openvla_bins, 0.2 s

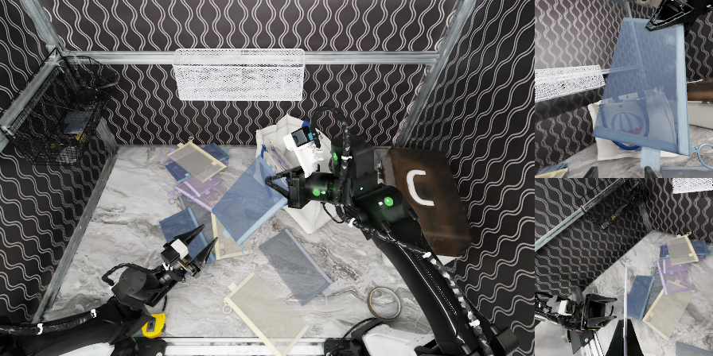R 10 6 638, -86 -10 51, 51 -28 81, 2. L -150 143 742, 66 -67 35, 75 62 -22, 43. Camera 885, 0 -63 -78

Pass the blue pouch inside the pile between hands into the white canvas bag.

132 109 116 140 140 128 0 122 118 149 112 115 111 115
